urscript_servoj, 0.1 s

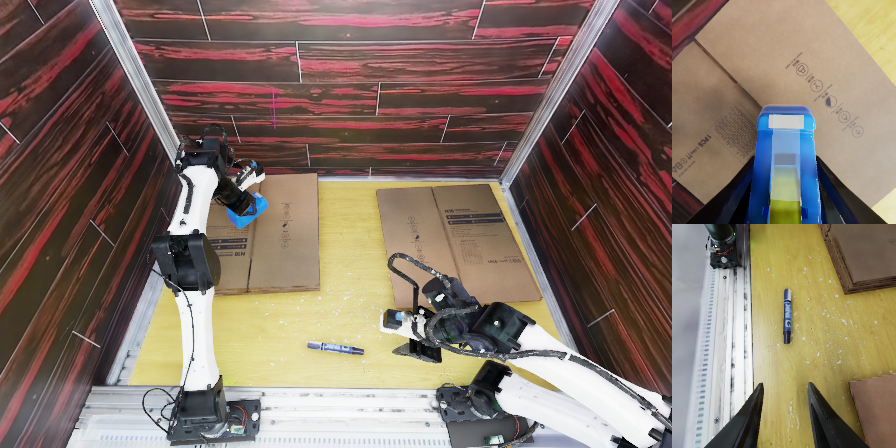R joints 41 45 34 -45 -23 -31, 112 -113 132, 11 62 -77, 98 -18 0, 43. L joints 0 141 144 -77 16 43, 527 264 132, 25 -26 -93, -70 -71 1, 56. Camera -120 35 874, 61 -3 -79, -6 -100 -1
servoj([0.7241, 0.7886, 0.5959, -0.7925, -0.4026, -0.5431]) # right
rq_move(136) # right
servoj([-0.0004, 2.4604, 2.5078, -1.3515, 0.2785, 0.7431]) # left
rq_move(102) # left

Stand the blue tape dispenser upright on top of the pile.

rq_move(130) # right
servoj([-0.0118, 2.4537, 2.3862, -1.2140, 0.2477, 0.7381]) # left
rq_move(144) # left
